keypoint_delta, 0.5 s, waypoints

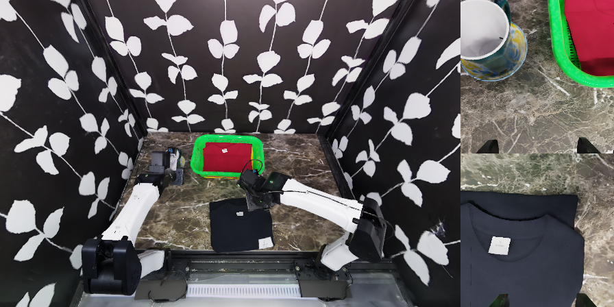R 117 725 341, -2 95 31, 98 -3 17, 51. L -227 707 461, 5 78 63, 100 0 -9, 59. Camera 880, 1 77 63, 100 -1 0

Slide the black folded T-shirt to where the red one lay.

R601496522462470544476474564 L500500500505500499496500500
